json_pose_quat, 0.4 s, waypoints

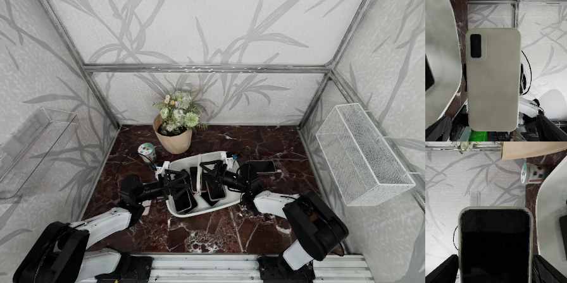R 309 9 201, 35 94 -1, -1 -1 -100, 75. L 261 79 202, 31 -95 -1, 2 0 100, 88. Camera -60 -28 847, 62 0 -78, 0 -100 0
{"right": {"position": [0.309, 0.009, 0.201], "rotation": [0.692, -0.699, 0.129, -0.125], "gripper": 0.075}, "left": {"position": [0.261, 0.079, 0.202], "rotation": [0.696, 0.700, 0.118, 0.107], "gripper": 0.088}}

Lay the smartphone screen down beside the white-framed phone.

{"right": {"position": [0.309, 0.009, 0.198], "rotation": [0.689, -0.702, 0.134, -0.123], "gripper": 0.057}, "left": {"position": [0.266, 0.048, 0.200], "rotation": [0.696, 0.696, 0.122, 0.126]}}
